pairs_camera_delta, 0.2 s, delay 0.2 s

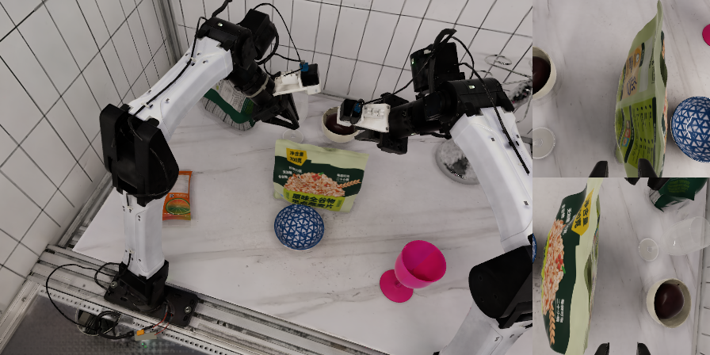R 195 -91 713, -48 8 87, 13 -98 16, 17. L 57 -123 751, 65 50 57, -11 81 -58, 20. Camera 808, 1 -55 -84

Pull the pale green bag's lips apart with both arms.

R: position x=-18 y=+7 z=+6 rotation rx=-3.5 ry=-3.0 rz=-0.6 grip=-1 | L: position x=+1 y=+0 z=+1 rotation rx=+0.1 ry=+0.1 rz=-0.1 grip=-1
